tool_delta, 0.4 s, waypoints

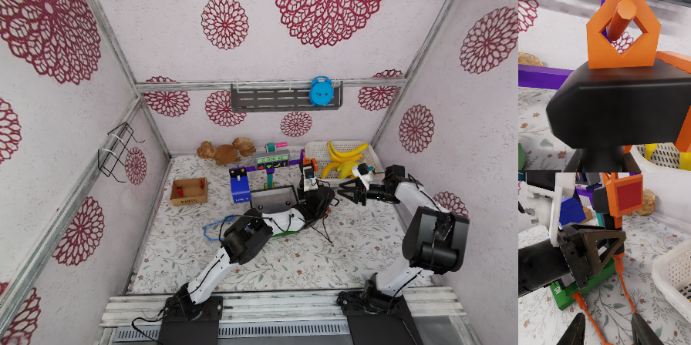R 315 690 491, -87 34 37, 44 19 88, 39. L 186 707 564, -7 11 99, 98 -18 9, 28. Camera 881, -1 77 64, 100 2 0

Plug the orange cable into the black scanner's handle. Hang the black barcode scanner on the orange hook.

R500500500500500500501 L503484515503514516472
